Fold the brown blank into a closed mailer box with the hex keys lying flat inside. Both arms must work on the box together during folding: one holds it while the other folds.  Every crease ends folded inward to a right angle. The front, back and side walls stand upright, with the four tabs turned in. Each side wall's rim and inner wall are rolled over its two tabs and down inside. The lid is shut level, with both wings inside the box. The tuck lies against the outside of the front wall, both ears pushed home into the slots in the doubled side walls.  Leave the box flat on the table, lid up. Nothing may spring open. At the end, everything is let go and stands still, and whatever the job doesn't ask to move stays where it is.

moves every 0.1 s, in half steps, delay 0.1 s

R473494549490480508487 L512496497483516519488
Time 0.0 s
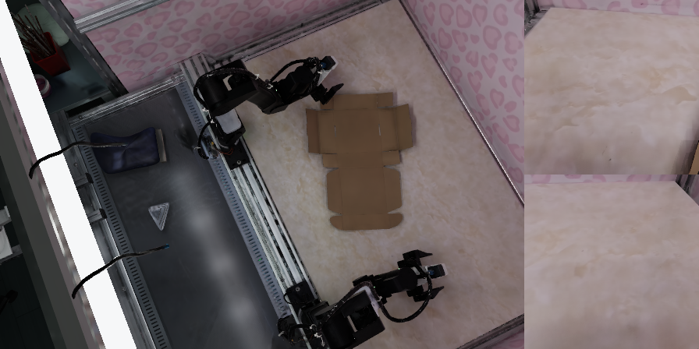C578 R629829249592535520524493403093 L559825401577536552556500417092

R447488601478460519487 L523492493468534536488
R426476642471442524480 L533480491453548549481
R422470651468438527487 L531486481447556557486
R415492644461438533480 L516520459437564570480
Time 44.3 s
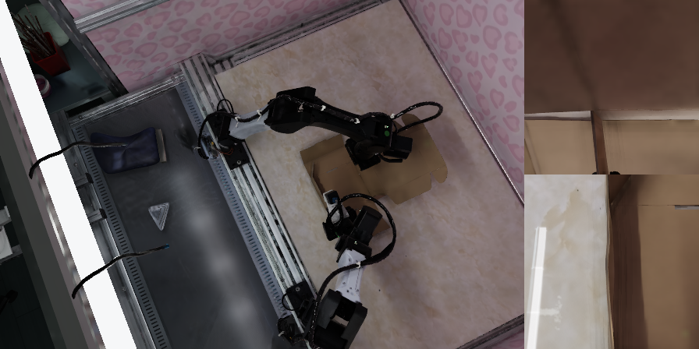C578 R553838295471575560591501542002 L574836334493600500543503410002

L490504493512500473500
L490506489520500456500
L488510492527498446500
L491512491531496442500
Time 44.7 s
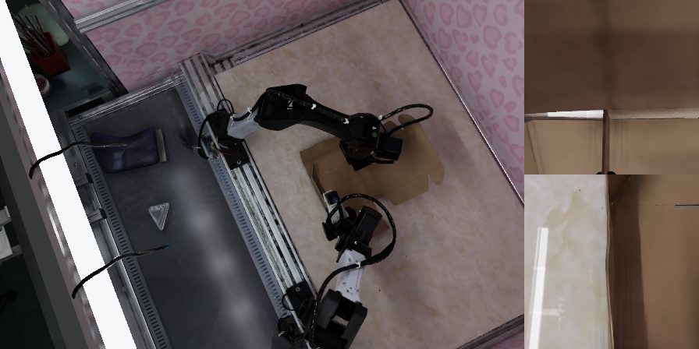C578 R553838295470575560591502542002 L571836334510599505542501409001

R505498502 L495514491530496439500
R505498502 L497516492530496439500
R505498502 L499518493530496439500
R504498502 L498518495530496439500
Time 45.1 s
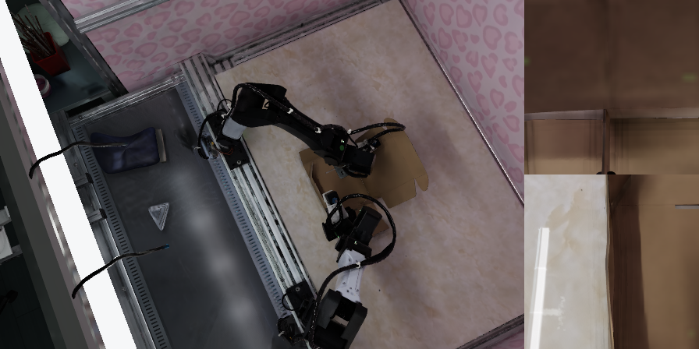C578 R553838295470575560591502542002 L568838332539590519543501410001

R504498502 L502520496526498448500
R504498502 L505520498522498457500
R505498502 L509516500512498473500
L504514500508500486500
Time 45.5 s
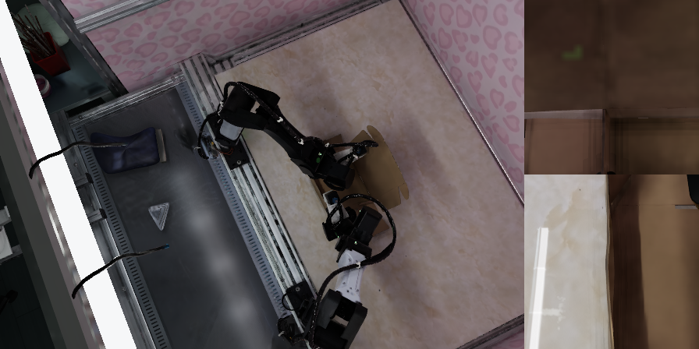C578 R553838295471575560591502542002 L567840331558576529543502410001

L504512500505500494500
L503512499
L501510498
L498510499
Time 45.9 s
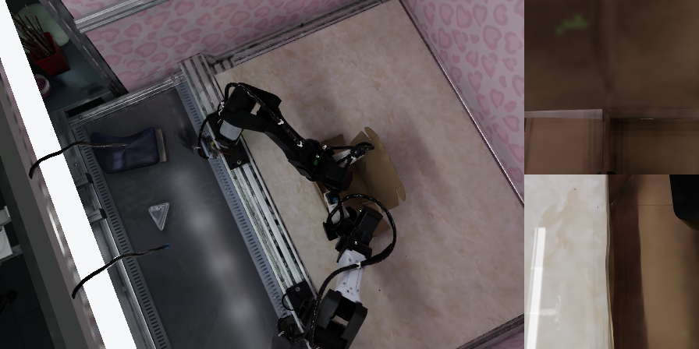C578 R554838295472575560591501541002 L568840331560574530544501410001

L497510501
L496510500
L496510500
L496510500
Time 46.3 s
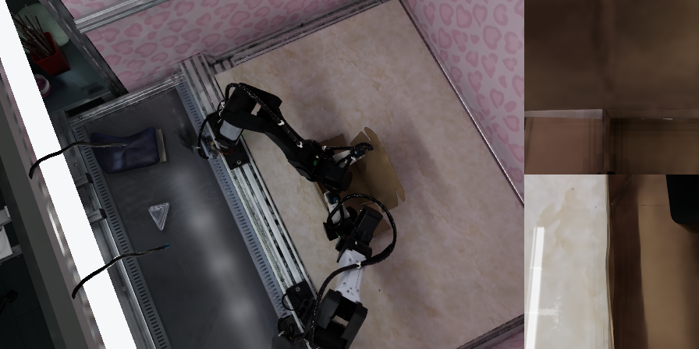C578 R554838295472575560591500541002 L569840331561573531544501410001

R496500498 L496508500
R496500498 L496508500
R496500498 L495508502
R496500498 L495508502
R496500498 L495508502
R496500498 L494508499
R496500498 L494508499
R496500498 L494508499
R496500498 L495508502
R496500498 L495508502
R496500498 L495508502
R496500498 L495508502
L495508502
L494508499
L494508499
L494508499
L495508502
L495508502500502504516
L495508502500502504516
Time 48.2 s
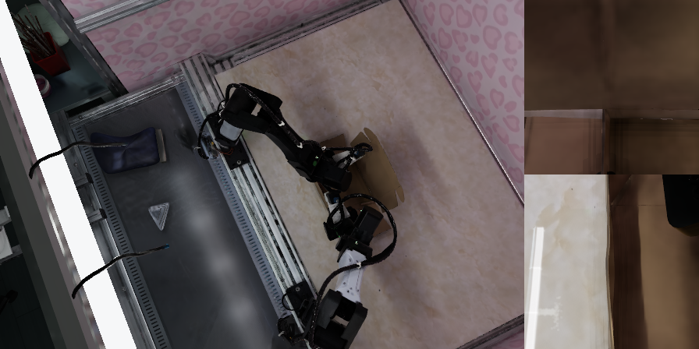C578 R554838295472575560591501541002 L569841331561573531544502410005

L496506500501502503512
R503500503 L502494496
R505500504 L506486496
R505500504 L506486496
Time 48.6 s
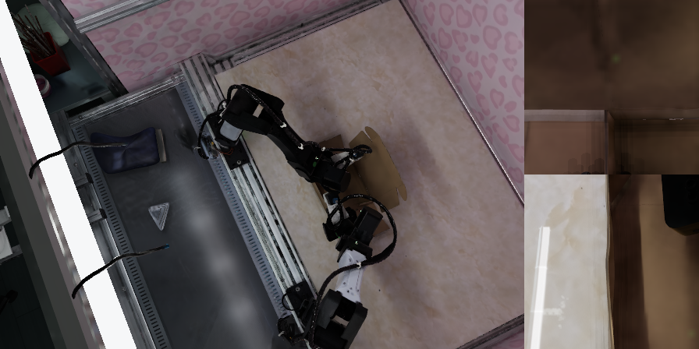C578 R553838295470575559591502542002 L567843332559575531543504410016

R505500504 L501470494498498495505
R505500504 L493454490499500493505
R506500505 L483428488495498496500
R507500503 L478408486494498499500
R507500503 L457400489479498512500
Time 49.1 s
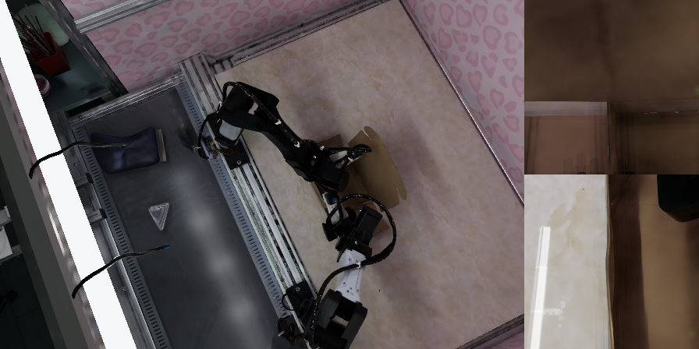C578 R553838295470575559590502543002 L565837331559575531542504409021

R507500503 L435404497466498526500
R508500501 L392424501444502536493
R506500501 L362440503427506539493
R504500500 L365466498431508535493
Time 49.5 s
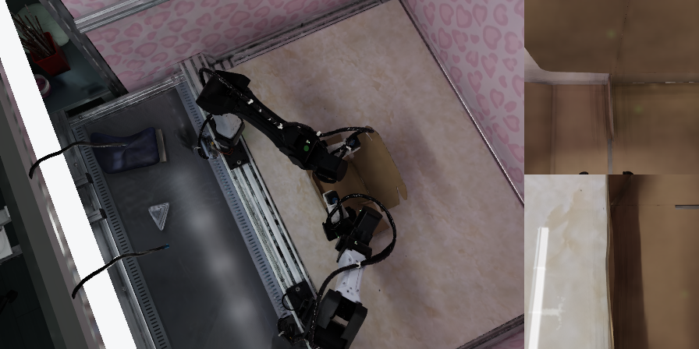C578 R553838295471575560591501543002 L554821331552585511541486410014

L377490486441510528500
L420510477461510524500
L454516481476506518500
L482508487487502509500
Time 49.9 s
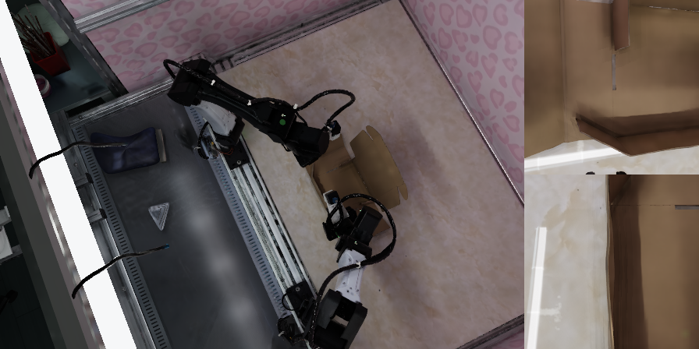C578 R554838295471575560591501542002 L540819330543590489540470413012

L490504493493498506500
L495502498497498503500
hold
hold
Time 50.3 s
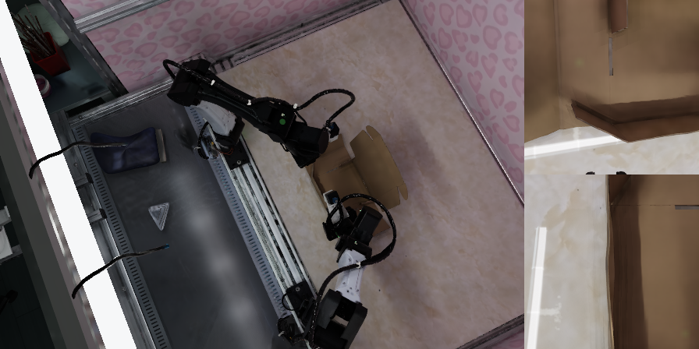C578 R554838295471575560591501542002 L539819329541590486540469414012

hold
hold
L495530498500498500489
L491558496500500500489
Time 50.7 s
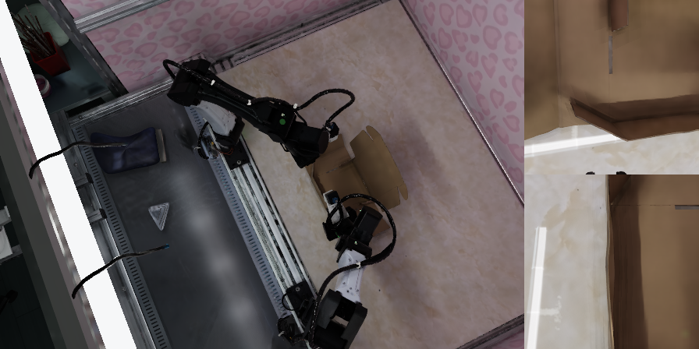C578 R554838295471575560591501542002 L539820329540590486541469414002

L490580493
L502554490499500493500
L524544487497502488500
L538544489496502485500
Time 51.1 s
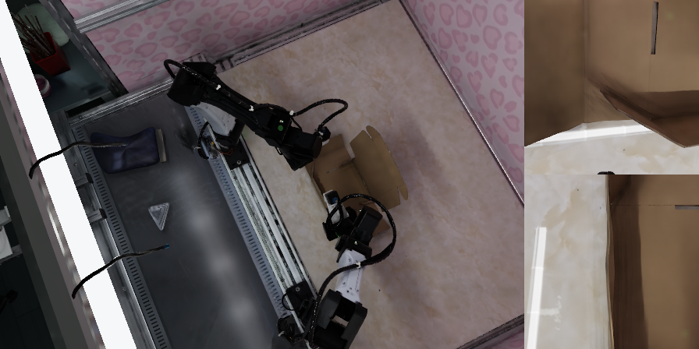C578 R554838295471575560591501542002 L534833330537592487543471414000

L554536496497502488500
L566518499498502490500
L567494498497502488500
L568480487498504486500
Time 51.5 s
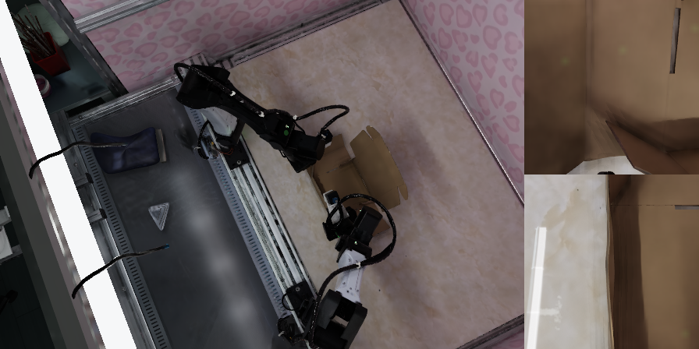C578 R554838295471575560591501542002 L539841331535593488545472415000

L565474479496506485500
L562478480497506488500
L554482483499504488500
L547484484500504491500
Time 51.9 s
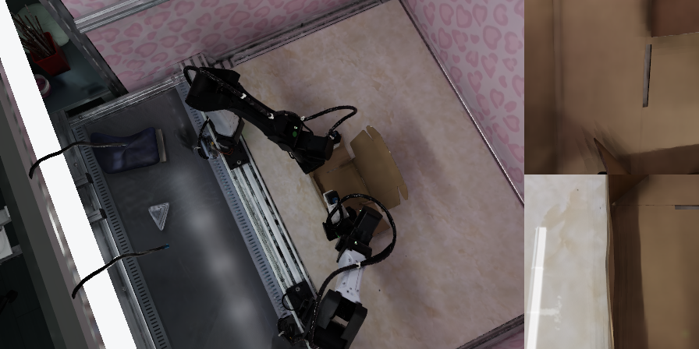C578 R554838295471575560591501542002 L545840329537592487544470415000

L541484481500504491500
L540484481500504491500
L535484481500504491500
L532484482500502491500
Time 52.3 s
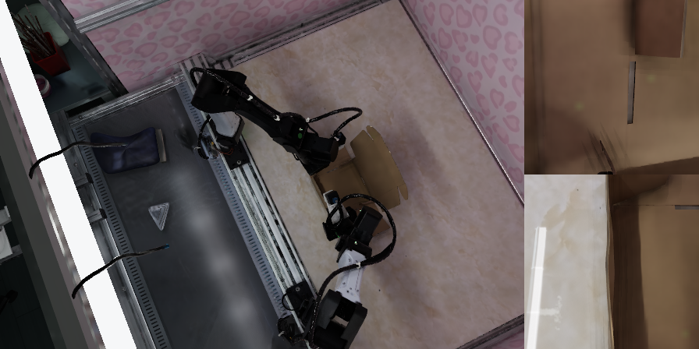C578 R554838295472575560591501542002 L548840328537592487544470415000

L533484480500502491500
L528484482500502491500
L527486484500502491500
L523486488500502491500
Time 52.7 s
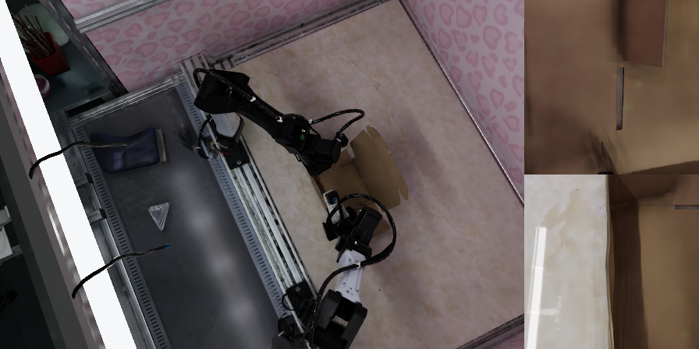C578 R554838295472575560591501542002 L549840327538592486543470415000

L523486488500502491500
L523486488501502492500
L522486490501502492500
L519488491501502492500
L512492497
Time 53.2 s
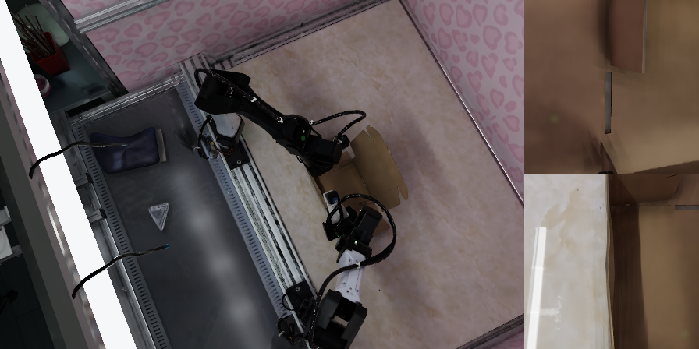C578 R554838295471575560591501542002 L551838325540591486542468415000

L507496499
hold
hold
hold
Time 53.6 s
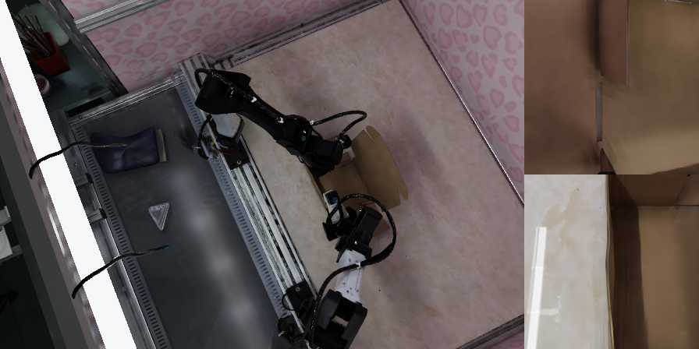C578 R554838295471575560591501542002 L552838325541590486541468415000

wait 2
L489482510
L482462520
L484440563483502499500
R500500500502500501499 L489424601466506498500
R500498500505500502499 L482448626452508496500
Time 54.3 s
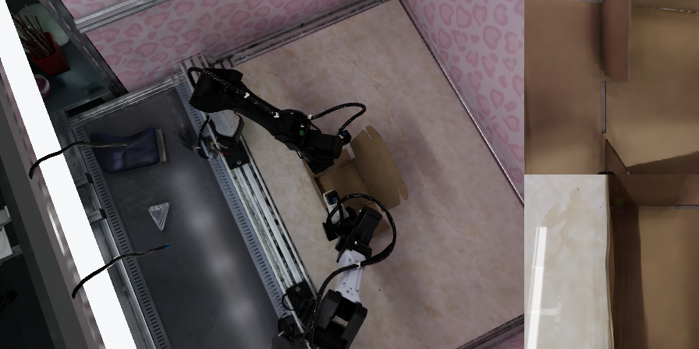C578 R554838295471575560591501542002 L552830335544588483543462418000

R501498498507500503499 L464476609444520492500
R500496500511500505499 L454524554446528489500
R500494500511500505499 L453558507451530487500
R499494502511498505499 L472584454463530490500
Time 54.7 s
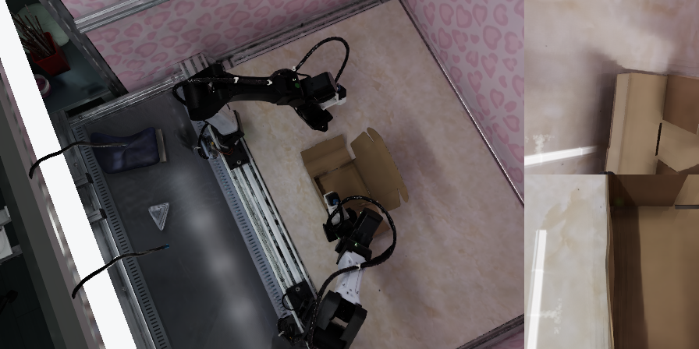C578 R554838294471573562591501541002 L549832355548581465544444430000

R499496502509498504499 L501584435477522487500
R498496504507498503499 L523556436488514483500
R498496504507498503499 L534534441492508483500
R498496504505498502499 L540508446491500485500
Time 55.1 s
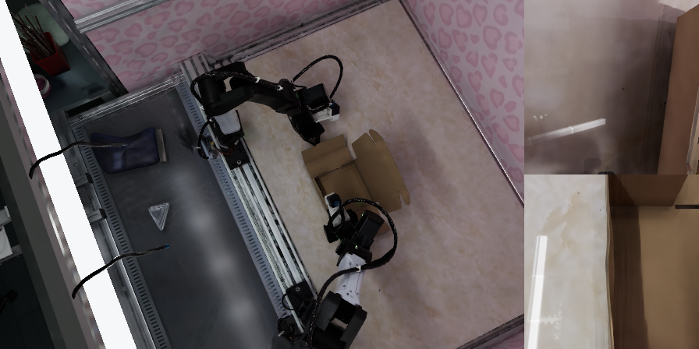C578 R554838294470571564591501541002 L548845345544577454536438430000

R498498504 L538498445493498490500
R498498504 L523490454503488488500
R498498504 L514484469515478487500
R497498503 L509470480521470479500
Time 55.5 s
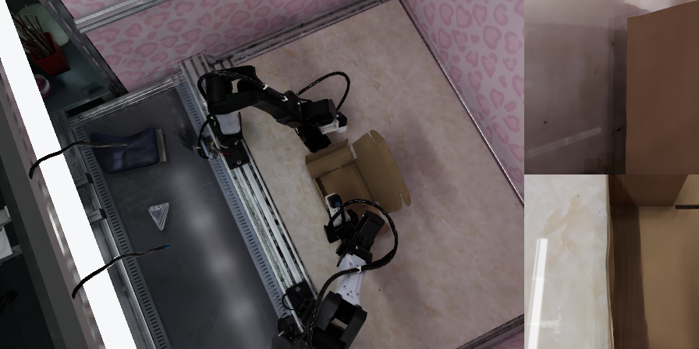C578 R554838294470570564591501541002 L553845337548577457534439428000

R497500503 L512456488525464470500
R496500505499498497499 L519452487527464470500
R498502505495498498499 L520456485528464473500
R500504504491500496499 L523468484523470484500
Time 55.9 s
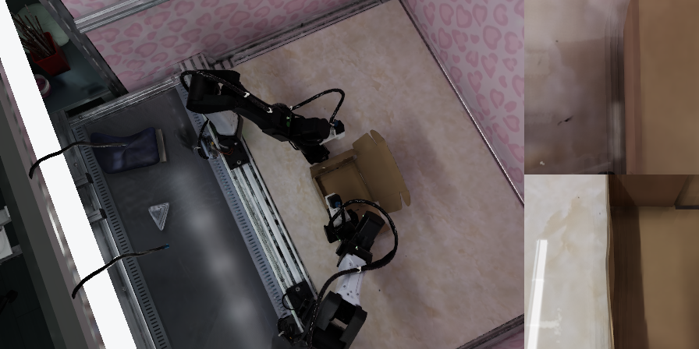C578 R554838294470570565591501541002 L554839330562574474532445423000

R500504504487500494499 L525472487518476490500
R502504505487500494499 L526474501510480493500
R505504504488502492499 L517486506503486497500
R503504503490502493499 L506494505500492500500
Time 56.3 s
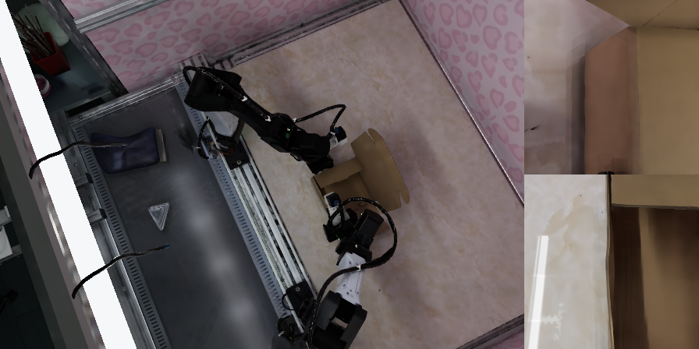C578 R553838295470572563591501542002 L557835329567573486537451421000

R503504503492502494499
R505502502493502497499
R507500503493502497499
R507500503495502498499
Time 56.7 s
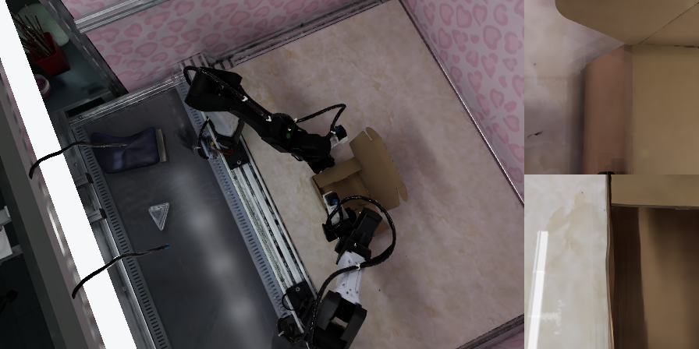C578 R553838295470574561591501542002 L558835329567573487538451422000

R506502501
R504502500
hold
hold
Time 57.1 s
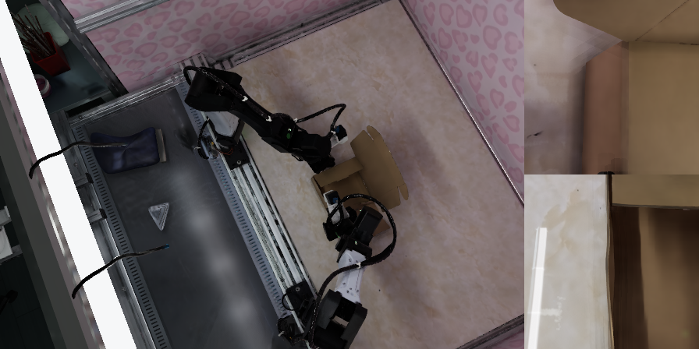C578 R554838295471575560591501542002 L558835329567573487539451422000

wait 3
L496488505511500505517
L494476508524500511517
L498470504530500511530
L506466492529504509518
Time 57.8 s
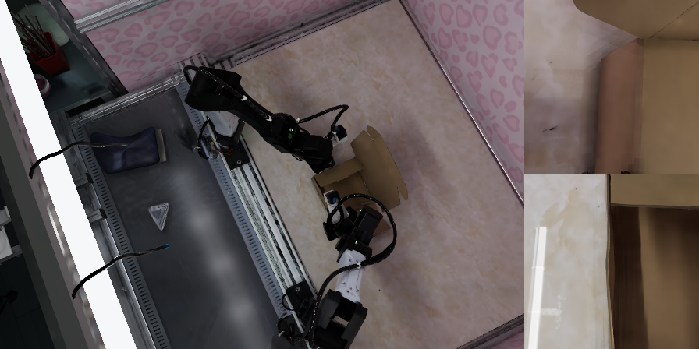C578 R554838295472575560591501541002 L557833330563578495543460419025

L508480486527504508526
L499508502533498515518
L493532510537496519520
L493538510537496519511
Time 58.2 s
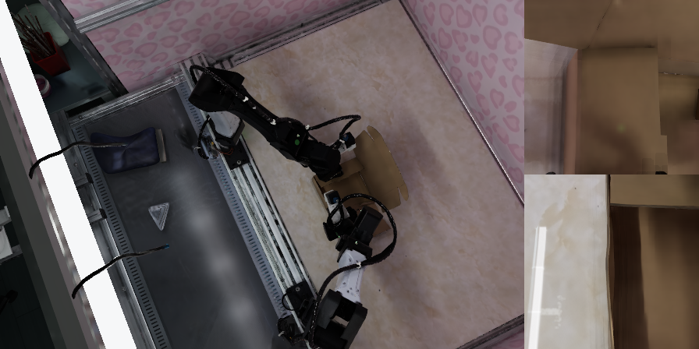C578 R554838295472575560591501541002 L559830324560580499540469414056

L496540514538494517500
L496540518537494515496
L495538522534494513500
L494526524527494508500
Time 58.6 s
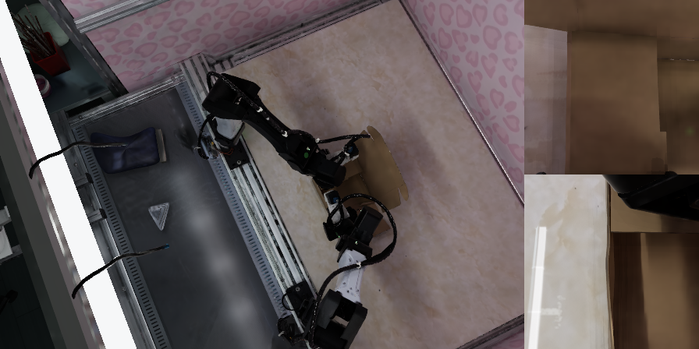C578 R554838295472575560591501541002 L560835323554584510541485410058

L493522525524494506482
L493520525524494506482
L493522525524494506491
L493522525523494508500
